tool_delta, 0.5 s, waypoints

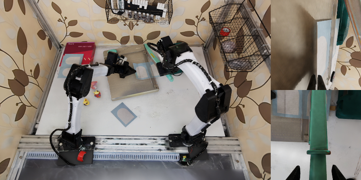R 145 706 514, -2 96 29, 96 -6 26, 46. L -26 856 632, 84 51 20, 50 -86 9, 1. Camera 919, -2 87 50, 100 2 0

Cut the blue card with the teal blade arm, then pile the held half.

R500500501500499500499 L504511516499502499499
